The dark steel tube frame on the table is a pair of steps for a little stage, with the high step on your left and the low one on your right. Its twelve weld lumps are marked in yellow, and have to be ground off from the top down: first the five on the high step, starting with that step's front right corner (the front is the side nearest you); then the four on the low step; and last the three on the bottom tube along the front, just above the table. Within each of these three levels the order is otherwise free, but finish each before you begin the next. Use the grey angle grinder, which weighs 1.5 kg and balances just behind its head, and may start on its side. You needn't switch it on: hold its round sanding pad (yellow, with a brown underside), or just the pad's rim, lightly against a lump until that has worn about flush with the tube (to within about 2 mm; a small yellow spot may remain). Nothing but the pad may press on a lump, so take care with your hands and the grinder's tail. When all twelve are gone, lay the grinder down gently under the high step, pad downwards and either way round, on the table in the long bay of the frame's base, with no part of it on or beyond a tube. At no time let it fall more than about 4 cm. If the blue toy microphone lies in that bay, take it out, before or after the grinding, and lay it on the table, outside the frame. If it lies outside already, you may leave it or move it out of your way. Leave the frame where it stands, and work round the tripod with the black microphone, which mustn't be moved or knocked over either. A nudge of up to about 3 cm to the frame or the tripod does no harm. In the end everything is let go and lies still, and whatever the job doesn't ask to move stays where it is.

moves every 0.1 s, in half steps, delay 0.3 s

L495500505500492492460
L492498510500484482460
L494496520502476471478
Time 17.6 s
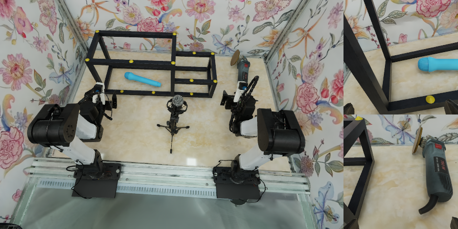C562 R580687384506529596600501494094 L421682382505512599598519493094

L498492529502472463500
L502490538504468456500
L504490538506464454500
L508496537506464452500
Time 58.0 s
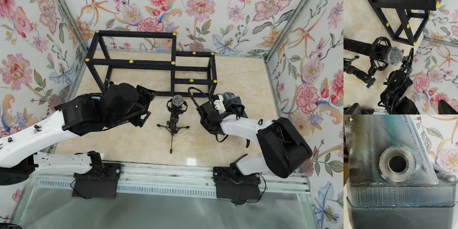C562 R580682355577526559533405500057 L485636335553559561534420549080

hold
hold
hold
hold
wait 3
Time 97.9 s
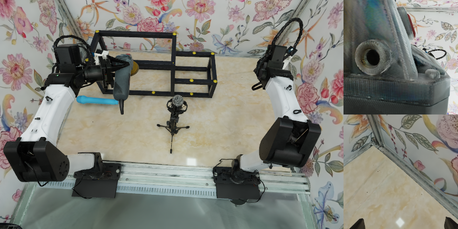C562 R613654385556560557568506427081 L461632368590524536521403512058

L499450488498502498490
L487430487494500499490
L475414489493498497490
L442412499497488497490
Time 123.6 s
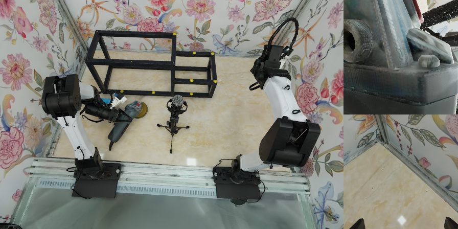C562 R608654387552561560571508430081 L451700348591537484531410469087

R404488501508478517500 L472440502495496497500
R430490497505484513500 L480444500495496495500
R431492495505484513500 L480446500493494495500
R425490494503482514500 L474446502490494494500
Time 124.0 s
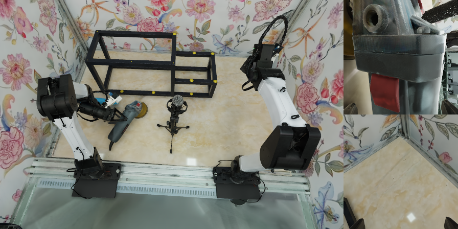C562 R594651388541561568578515439081 L445699348590541485535411469087

R407486496505478515500 L467446507490492494500
R429488495505484513500 L475450506490492494500
R431484495505484513500 L473456506489488498500
R427480494507482515500 L467460509488484503500
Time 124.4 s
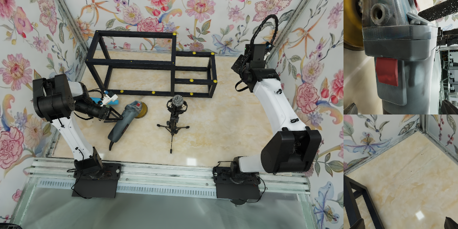C562 R583650389531561573582521447081 L440696349589542485536412469087

R406474494508478517500 L455460518492480508500
R429476493507482513500 L467460516491482506500
R431472493507484513500 L473456518492478510491
R427468494509482514500 L474452522494476512491
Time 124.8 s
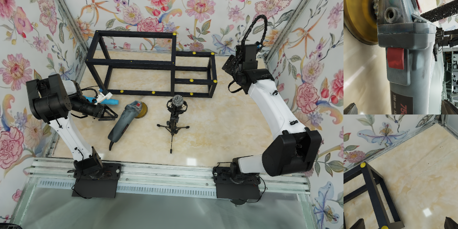C562 R571649389521561577586526456081 L434695351588546488540414469087

R408462492512478516500 L466450532498470517495
R429464493509482514500 L472456529499474513500
R429460495512484516500 L478456530499472513500
R425458496512482518500 L482454529499470515500
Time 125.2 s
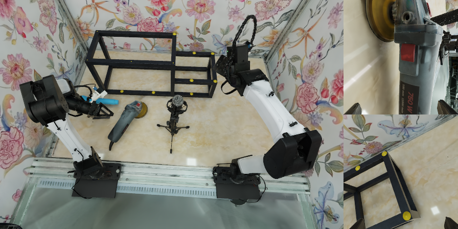C562 R560648388510560579588531465081 L428694353585553493549417472079

R406456492513478520500 L478450531500466518500
R427460496512482516500 L483452526501470512500
R427458496512484516500 L485452524500470510500
R423460495512482518500 L483452524500468510500
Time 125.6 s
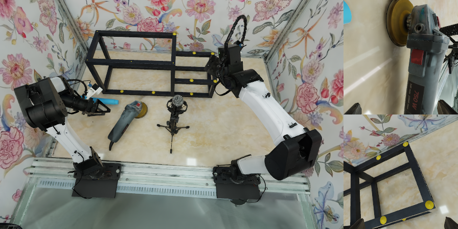C562 R548646387499559581589537474081 L424692356579562502560424476079

R406458490513478520500 L481448525503464514500
R427464496510484516500 L486450520504470509500
R427466496510484516500 L485450518504468509500
R421466495510484516500 L483456514502466508500
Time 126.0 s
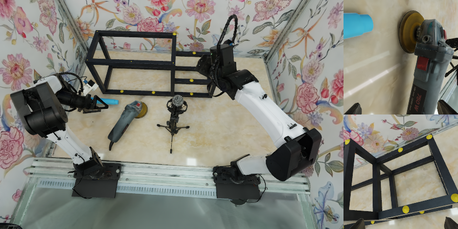C562 R537642385488556582589543484081 L421689360571569511570431481079

R403470489508478519500 L481452515504464509500
R423472495508482517500 L486456511505470505500
R426472492508484517500 L486456509505470505500
R422470489508484519500 L484458510505468505500
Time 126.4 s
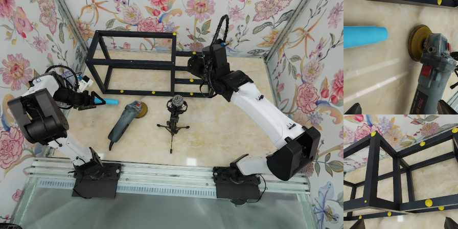C562 R526639383478552582587549493081 L417685363562576521578439488079

R402468483509480521500 L479456509506464507500
R424470490508484517500 L487458507507470503500
R426472490506486517500 L485458507507468503500
R423472484506484519500 L483458508507468505500
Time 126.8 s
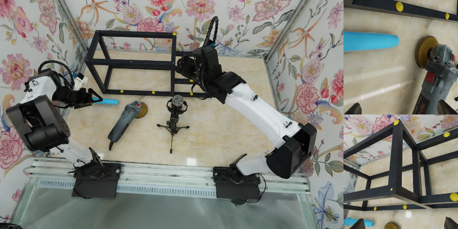C562 R514637380467549581584554501081 L413682365553579530584446496079

R405472476507482521500 L479454507510464506500
R424476482506486517500 L485456507509470504500
R426480482506488517500 L483458506511470504500
R424482480506488519500 L481458506511468504500
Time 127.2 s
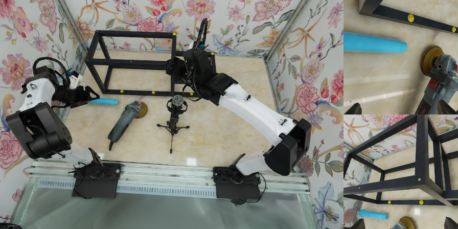C562 R503636377458545579580559509081 L410679366544582537587451505079

R409482471505486521500 L477456507512464506500
R407496468503488522500 L475448508514462507500
R413506466503492522500 L473448508516460509500
R419510467501494522500 L473450506516460507500
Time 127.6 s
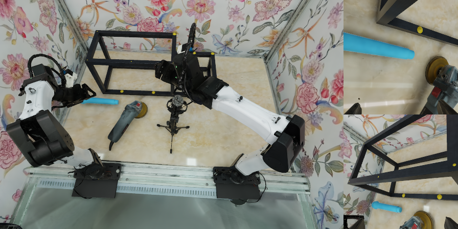C562 R492635372449542575575564516081 L406676366533583544589457515079

R427528465499498521500 L472452504516460507500
R433544466496502517500 L473450506518460506500
R436556463495502515500 L473452506518462508500
R458538477496504511500 L483458506517472504500
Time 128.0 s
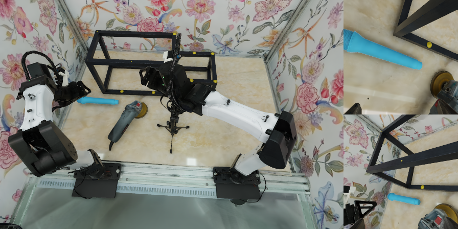C562 R478636366440536571568570521081 L401671367518583552589463528079

R464540477497506513500 L485458505517472504500
R466542475495508513500 L485456505519472504500
R457560464493506514500 L480452504520468506500
R465554473494504510500 L487454505519474504500
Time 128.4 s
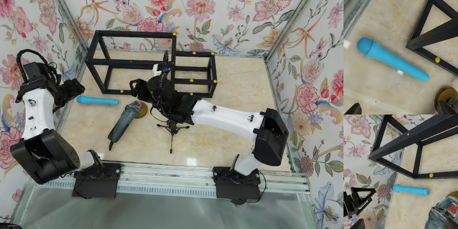C562 R469644359437536569564574520081 L396668367504582558586467540079

R470556476494506510500 L487454505521474503500
R472554474495508513500 L484456502521472503500
R465564463493508514500 L480452500524468507500
R473554471494506512500 L486454503522476505500
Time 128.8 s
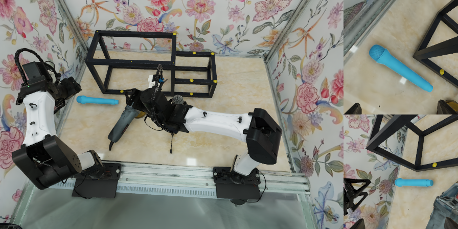C562 R463652354436536568561577516081 L393665367493579561582470549079

R476556475493508514500 L486454503522476505500
R478554474494512518500 L486454503521474503500
R473568463492512518500 L484452502524472505500
R472582457490512519500 L485452499526474505500
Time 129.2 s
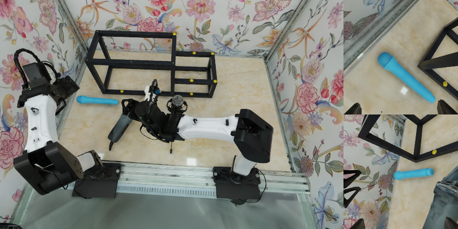C562 R459661348436536568558580513081 L390662366481576563577472557079

R477582462489514523500 L487454499524476505500
R480578467490516527500 L489456498523478503500
R483572477491520531500 L496460501521484501500
R484562485491520533500 L500464502520488500500
